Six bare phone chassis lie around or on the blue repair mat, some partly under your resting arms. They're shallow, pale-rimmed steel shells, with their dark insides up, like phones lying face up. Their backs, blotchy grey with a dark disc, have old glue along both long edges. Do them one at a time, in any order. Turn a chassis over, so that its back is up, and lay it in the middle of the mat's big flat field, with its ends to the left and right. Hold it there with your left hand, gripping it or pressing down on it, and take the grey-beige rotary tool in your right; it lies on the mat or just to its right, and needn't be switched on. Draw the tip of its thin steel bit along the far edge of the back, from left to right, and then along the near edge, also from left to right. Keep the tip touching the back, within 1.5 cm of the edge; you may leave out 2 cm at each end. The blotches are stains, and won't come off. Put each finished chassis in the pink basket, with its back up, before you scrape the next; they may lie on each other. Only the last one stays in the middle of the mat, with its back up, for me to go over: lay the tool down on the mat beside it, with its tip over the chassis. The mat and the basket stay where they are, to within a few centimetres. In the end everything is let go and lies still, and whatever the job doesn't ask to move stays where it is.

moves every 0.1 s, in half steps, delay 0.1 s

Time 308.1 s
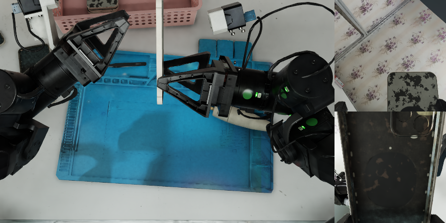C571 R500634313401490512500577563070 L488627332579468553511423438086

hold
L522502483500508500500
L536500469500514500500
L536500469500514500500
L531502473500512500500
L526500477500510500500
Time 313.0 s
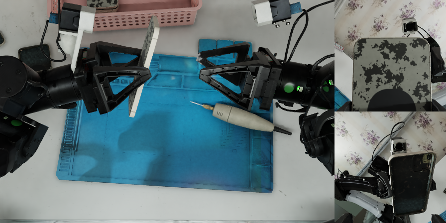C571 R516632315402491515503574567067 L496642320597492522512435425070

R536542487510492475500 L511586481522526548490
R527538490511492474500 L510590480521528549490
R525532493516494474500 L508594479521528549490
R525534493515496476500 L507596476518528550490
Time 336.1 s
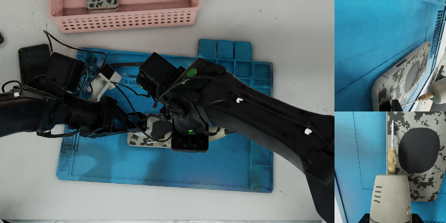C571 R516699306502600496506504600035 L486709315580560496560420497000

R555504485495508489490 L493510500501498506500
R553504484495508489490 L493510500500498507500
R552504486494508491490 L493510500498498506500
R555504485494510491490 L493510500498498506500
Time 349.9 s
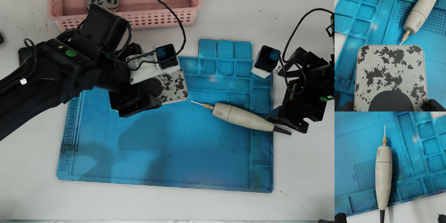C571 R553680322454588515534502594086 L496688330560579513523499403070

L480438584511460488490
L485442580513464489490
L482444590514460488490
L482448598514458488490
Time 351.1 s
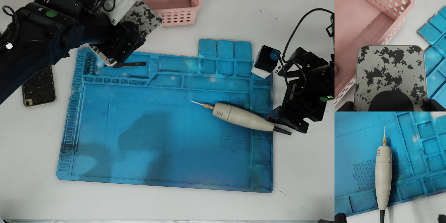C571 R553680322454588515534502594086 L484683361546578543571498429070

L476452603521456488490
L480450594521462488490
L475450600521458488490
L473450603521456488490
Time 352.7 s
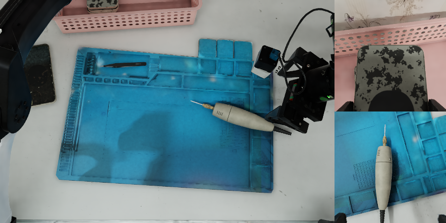C571 R553680322454588515534502594086 L469684406507571570600495494070

L470530542500472500490
L474544526496478502490
L477542511496484502490
L481528506498488503490
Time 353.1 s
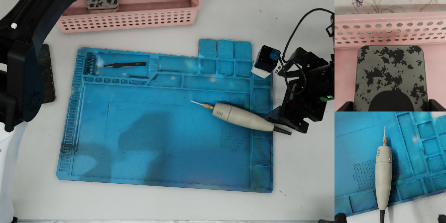C571 R553680322454588515534502594086 L467696408499577564600498504070

L486514510503492502490
L488504513504494501490
L489502512504494501490
L489504512504494501490
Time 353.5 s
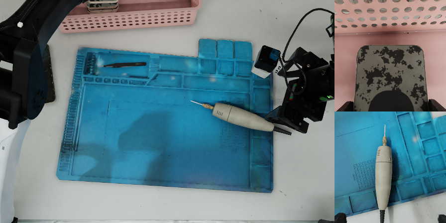C571 R553680322454588515534502594086 L466702407498579561600499504070

L489502512504494501490
L489498512507494500490
L489496512507494500490
L489496512507494500490
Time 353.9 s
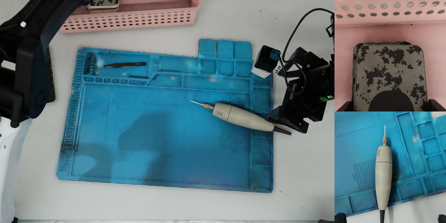C571 R553680322454588515534502594086 L466705406497581559600500504070

L489500512507494500490
L489500512506494502490
L489500509504494501490
L489500509504494501490
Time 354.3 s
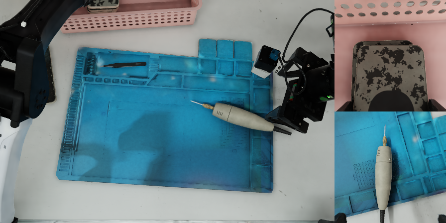C571 R553680322454588515534502594086 L466705407497581559600500505070

L489500509504494501490
L489500509504494501490
L489500509504494501490
L489500509504494501490
L491500509
L494500505
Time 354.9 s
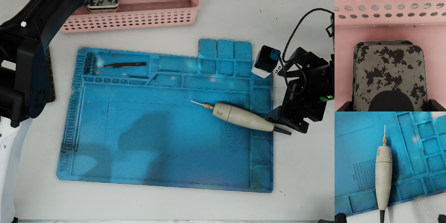C571 R553680322454588515534502594086 L464705408496580560600500507070

hold
hold
hold
hold
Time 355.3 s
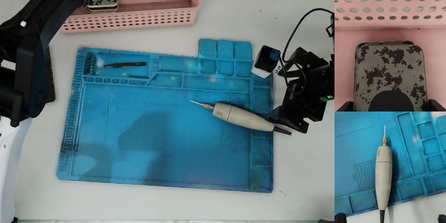C571 R553680322454588515534502594086 L464705408495579560600501508070

L503498500500502500514
L503498500500502500513
L503498500500502500511
hold
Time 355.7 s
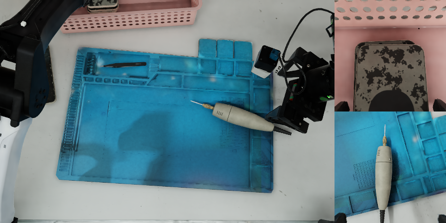C571 R553680322454588515534502594086 L464706408495580560600501508082

L502496501
L503496500
L503464502507502497500
L503434507512502496500
L504384505522500493500
L501330506531500490500
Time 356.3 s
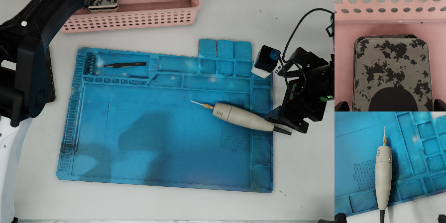C571 R553680322454588515534502594086 L463707406494581559600501508082

L503332510531500490505
L504356518530500489505
L493392493523500492500
L479420461515498493500
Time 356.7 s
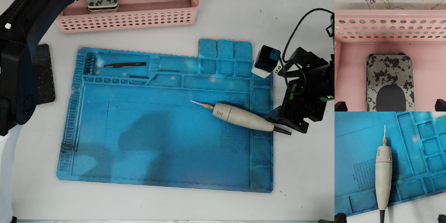C571 R553680322454588515534502594086 L463691407497574567600497508086

L470416439512496494500
L480400469519498491500
L483396473524496490500
L479414461521496491500
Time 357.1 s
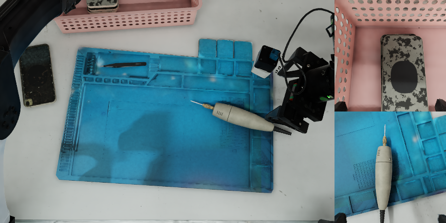C571 R553680322454588515534502594086 L459687397496575566600498509086

L470438435513496492500
L479438458513496492500
L478434462516496492500
L475436455516496492500
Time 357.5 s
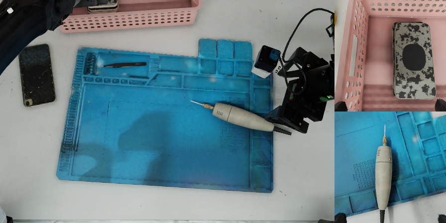C571 R553680322454588515534502594086 L454686387495576565599498511086

L469446434511496491500
L478444455513496492500
L480448459514496490500
L479458453514496490500
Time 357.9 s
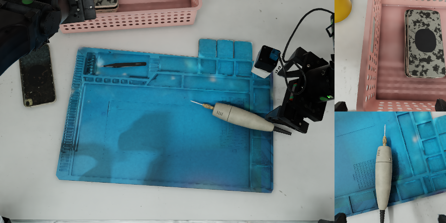C571 R553680322454588515534502594086 L448684376493575565599497513086

L472472433510496493500
L479464453511496491500
L482466460514498490500
L481474457514498490500
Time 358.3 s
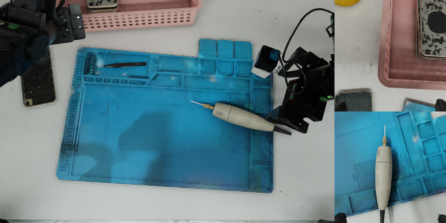C571 R553680322454588515534502594086 L443686366492576564599497515086

L472488439510496493500
L483480458510498493500
L487480464513498492500
L486486465513498492500
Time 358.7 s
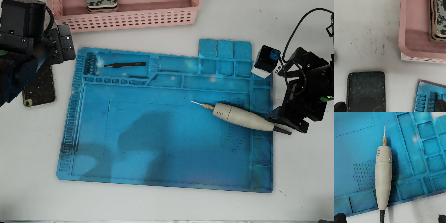C571 R553680322454588515534502594086 L439690356491577563598497517086

L481496454510498493500
L482492463511498491500
L494480484513500492500
L499480492513500492500
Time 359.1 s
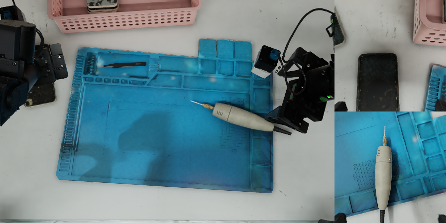C571 R553680322454588515534502594086 L434694346490578562598497520086

L502482497513502492500
L499486492512500494500
L499484494512500494500
L501480498512502494500
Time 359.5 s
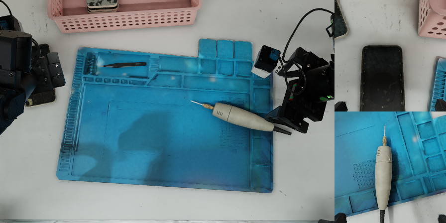C571 R553680322454588515534502594086 L433696344491578562598496520086

L500478500512502494500
L501480498512502494500
L501482498511502495500
L504480501511502495500
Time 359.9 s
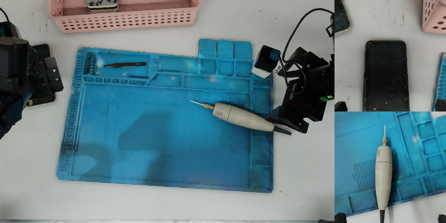C571 R553680322454588515534502594086 L432698342491578562598495521086

L505476506511502495500
L506472509512502496500
L505472511512502496500
L506472509511502495500
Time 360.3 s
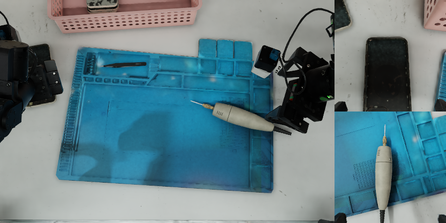C571 R553680322454588515534502594086 L432698341491578562598495521086

L506474509511502495500
L504476508510502497500
L503486507507502497500
L503496502
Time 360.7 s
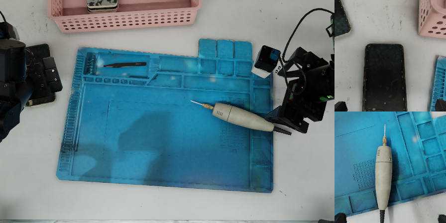C571 R553680322454588515534502594086 L432695342492574566598492520086

hold
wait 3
L499528494489498502500
L498552489480496503500
L498554489480496503500
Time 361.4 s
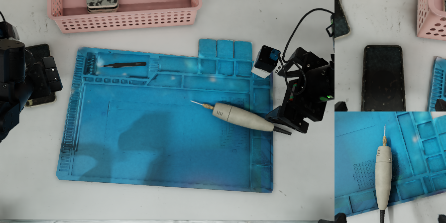C571 R553680322454588515534502594086 L432696342493575566598492520086

L495556487480496503500
L494546488482496504500
L494548488482496504500
L495546487482496504500
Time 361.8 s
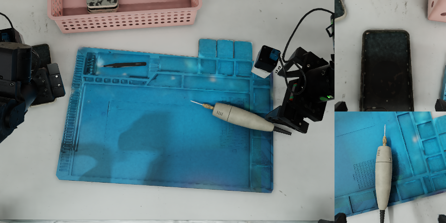C571 R553680322454588515534502594086 L432705340491581557598496520086

L494532491488496504500
L495526494490496503500
L493524495490496503500
L495526497489496502500
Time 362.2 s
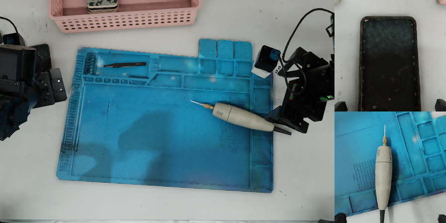C571 R553680322454588515534502594086 L432708339491584554598498521086

L495526497490496503500
L498524499490496503500
L499520502490496503500
L498514503493496503500
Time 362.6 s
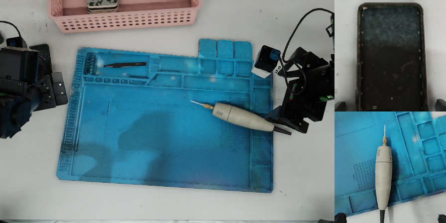C571 R553680322454588515534502594086 L432712338490586550598499521086

L497508505496496502500
L497508500496496502500
L497508500496496502500
L497508500496496502500
L497508500496496502500
L497508500496496502500
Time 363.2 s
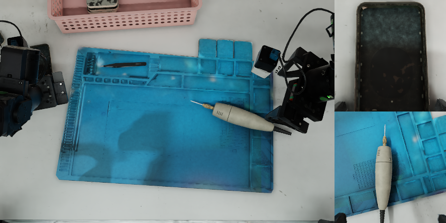C571 R553680322454588515534502594086 L432712339489586550598500521086

L497508498
L497506493
L499506492
L499508492
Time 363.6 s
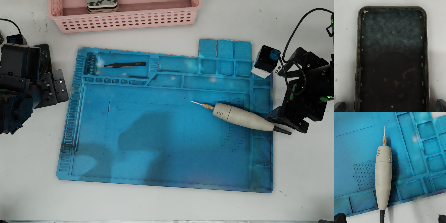C571 R553680322454588515534502594086 L431712340489586550597500522086

L499506492496500499460
L499506492496500499460
L500506490494500501460
L500506490496500499460
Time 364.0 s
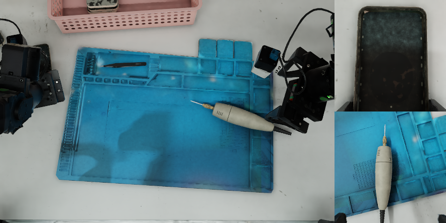C571 R553680322454588515534502594086 L431712340488586550597500523070

L499506492496500499460
R493490503500504507500 L500476493
R487480505498506516500 L500446493
R487478505499506519500 L500440493
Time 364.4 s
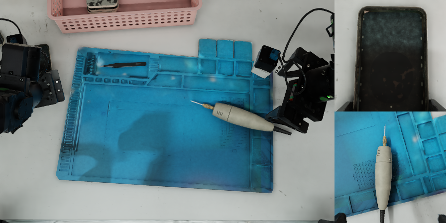C571 R553680322454587515535503594086 L431711339488587547597501523070

R481470509500510524500 L508418496503504495490
R477464508496510529500 L515402506511504491490
R473458510498512533500 L523384512516506487490
R476460510499510529500 L523398516518506488490
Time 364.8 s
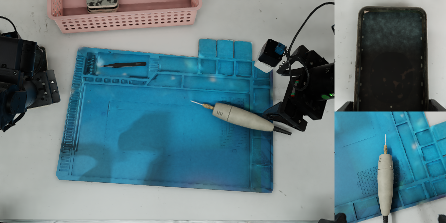C571 R551677323446582516539508592086 L432701336489589545597500522070

R473458510498512533500 L539408508521510478490
R469448512499514539500 L553416498522516469490
R472448515501512537500 L556420498522516469490
R467440516500514542500 L567416499529518462490
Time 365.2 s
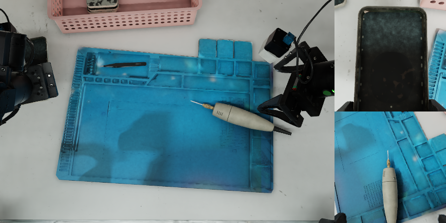C571 R548673324436575517543516589086 L436691334500587550598489518070

R464432516501516547500 L578418494530522458490
R460424518502518553500 L586414490533524450490
R461420517501520557500 L589412489534524448490
R461424514498520558500 L592408492537526445490
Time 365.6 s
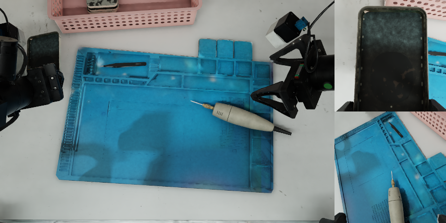C571 R544665327424560524547526584086 L446683330520580556595470509070

R462428512495520558500 L595404494539526445490
R462424515497518559500 L595398494541526443490
R461422517498518558500 L596392492542526444490
R462418519501516557500 L593388493543526443490
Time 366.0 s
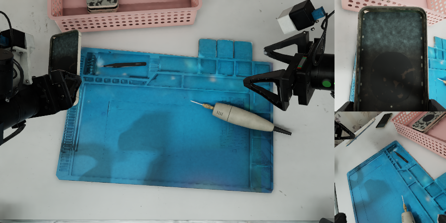C571 R540658329415541532549542576086 L458675327544567560585448496070

R462414519503516558500 L595384491543528443490
R460410518504516557500 L591382489545528441490
R462406519505516558500 L593376487547526440490
R464398519507518556500 L589372485549526439490
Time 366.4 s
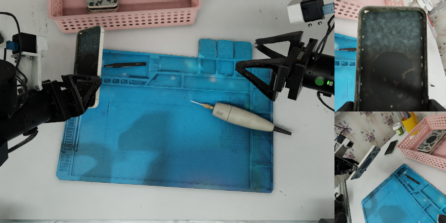C571 R534651331410520539543558569086 L470668323564548560570431482070

R469396522509522556500 L588364484549526439490
R473394520509524556500 L583358483550524437490
R476398520509526556500 L582354478552524437490
R480404520507526556500 L579358475551524436490
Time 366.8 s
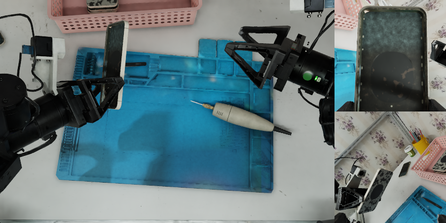C571 R528641333412500547534568565086 L483659320579525557549419467070

R482410522505528558500 L574356472551524436490
R476420510503522554500 L564354472550520437490
R471428499504516547500 L550356472549516442490
R473438493504512540500 L535364471546512446490
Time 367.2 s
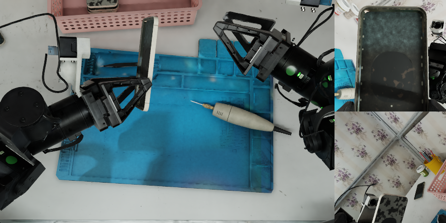C571 R521632334417482553523576561086 L496650317588502548526414455070

R485450494504512532500 L517380476541508456490
R490464493505508523500 L508394479537506462490
R493472490506504516500 L502404480533504467490
R492478487506502512500 L501412478531502470490
